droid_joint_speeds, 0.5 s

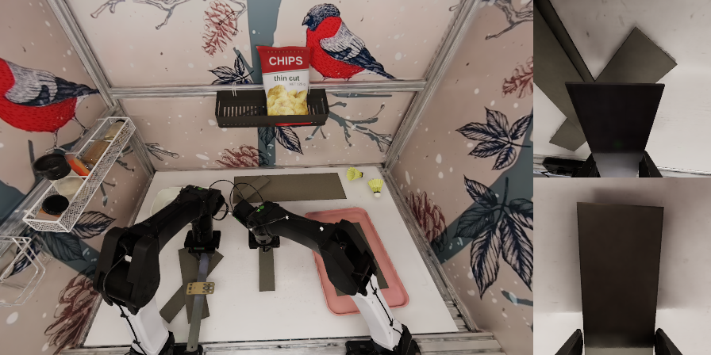R joints 50 129 106 -60 12 47, 330 19 36, 21 -5 -98, 1 -100 6, 50. L joints -18 106 81 -81 1 -19, 261 218 86, -26 9 -96, 1 -100 -10, 27. Camera -62 18 811, 68 -1 -73, -2 -100 -1

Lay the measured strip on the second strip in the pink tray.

[-0.62, -0.74, -1.01, 0.37, -0.13, -0.67, 0.56, 0.00, 0.00, 0.00, 0.00, 0.00, 0.00, 0.86]
